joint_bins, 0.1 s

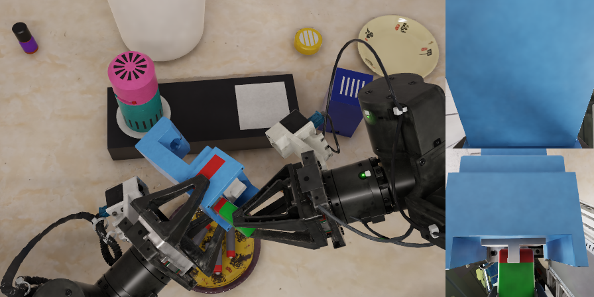R joints 33 62 49 -31 -59 64, 140 -41 260, -16 92 -35, -17 -38 -91, 26. L joints -75 77 13 75 -30 -108, 169 2 237, 70 -69 16, 16 38 91, 64. Camera 3 -2 745, 41 -2 -91, -1 -100 2

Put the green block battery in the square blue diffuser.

128 128 128 128 128 128 0 128 128 128 128 128 128 64
